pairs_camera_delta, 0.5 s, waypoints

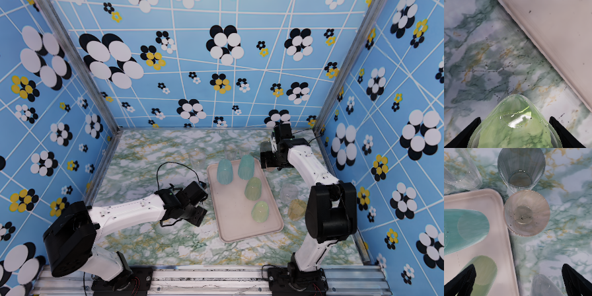R 225 66 901, 0 28 96, 100 -4 1, 91. L -110 258 839, 17 36 92, 88 37 -31, 72. Camera 876, -1 -63 -77

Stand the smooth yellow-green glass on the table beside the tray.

R: position x=+9 y=-28 z=+35 rotation rx=+1.9 ry=+0.0 rz=+1.5 grip=+1 | L: position x=-63 y=-48 z=+1 rotation rx=+1.3 ry=-1.7 rz=-3.9 grip=-41
